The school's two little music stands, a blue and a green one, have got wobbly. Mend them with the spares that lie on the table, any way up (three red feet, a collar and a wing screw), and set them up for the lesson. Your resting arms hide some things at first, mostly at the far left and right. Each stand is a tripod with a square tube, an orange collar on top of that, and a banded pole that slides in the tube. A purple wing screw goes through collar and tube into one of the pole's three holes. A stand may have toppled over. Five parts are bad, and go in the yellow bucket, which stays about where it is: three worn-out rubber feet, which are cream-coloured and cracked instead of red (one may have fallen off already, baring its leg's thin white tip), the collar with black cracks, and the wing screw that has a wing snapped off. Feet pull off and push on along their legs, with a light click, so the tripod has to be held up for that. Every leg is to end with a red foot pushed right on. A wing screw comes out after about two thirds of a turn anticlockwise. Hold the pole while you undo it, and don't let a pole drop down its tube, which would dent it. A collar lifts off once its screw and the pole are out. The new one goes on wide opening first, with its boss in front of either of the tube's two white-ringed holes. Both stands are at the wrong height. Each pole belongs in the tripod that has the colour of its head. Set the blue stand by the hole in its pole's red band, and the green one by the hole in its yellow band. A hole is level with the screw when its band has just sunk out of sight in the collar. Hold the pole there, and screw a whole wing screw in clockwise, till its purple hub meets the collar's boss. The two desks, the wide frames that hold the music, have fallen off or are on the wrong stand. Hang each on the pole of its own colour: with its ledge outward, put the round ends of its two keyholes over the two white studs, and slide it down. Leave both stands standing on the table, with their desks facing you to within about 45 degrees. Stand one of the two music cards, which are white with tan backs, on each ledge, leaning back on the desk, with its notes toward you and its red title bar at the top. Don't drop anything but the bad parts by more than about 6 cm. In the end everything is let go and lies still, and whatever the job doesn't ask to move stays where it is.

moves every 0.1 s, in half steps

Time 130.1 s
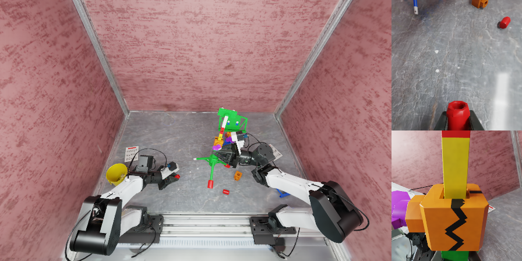C551 R520649341401492514510539592020 L480702332578558522531494405020

R434540483496474501490 L486476480517530486490
R434532483496474501490 L488470489521528488490
R437526481495474503490 L490470493521526488490
R457516481498478504490 L497472492517522490490
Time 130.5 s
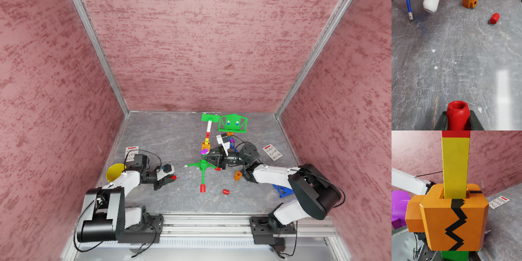C551 R509657340400495503501544590020 L476701332582554519522500403020

R466516480497480502490 L498474494515520490490
R472514481497482502490 L499474496515516490490
R469514480497480502490 L497476500513514491490
R473516480496482501490 L499476498511512492490
